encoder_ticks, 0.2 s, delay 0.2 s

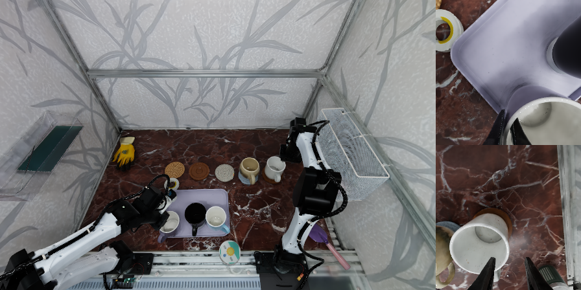R joints -10 110 100 -68 3 3, 399 -389 141, 17 -8 -98, -25 -97 4, 38. L joints -39 55 33 -44 -1 1, 167 169 74, 32 -24 -92, -64 -77 -2, 9. Camera -117 -56 883, 64 0 -77, 0 -100 0
1929,3303,3181,1269,2081,2082,38,1605,2675,2418,1551,2036,2060,9

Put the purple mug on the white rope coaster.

1929,3303,3180,1269,2081,2082,38,1607,2668,2495,1439,2036,2062,0
